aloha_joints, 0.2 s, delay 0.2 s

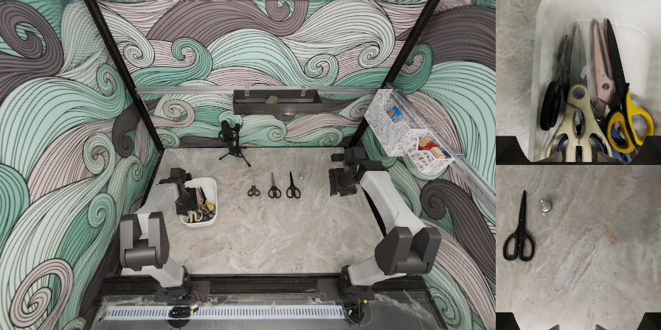R joints -2 88 80 -59 -1 -2, 317 -314 157, 40 0 -92, 0 -100 0, 41. L joints 5 93 62 -44 4 -9, 293 308 51, 26 -6 -96, 21 -97 12, 42. Camera -124 62 878, 65 -1 -76, -1 -100 0
[0.086, 1.617, 1.077, -0.776, 0.078, -0.154, 0.57, -0.034, 1.528, 1.399, -1.029, -0.017, -0.036, 0.55]

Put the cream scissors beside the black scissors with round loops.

[0.081, 1.661, 1.084, -0.763, 0.077, -0.150, 0.57, -0.034, 1.528, 1.399, -1.029, -0.017, -0.036, 0.55]
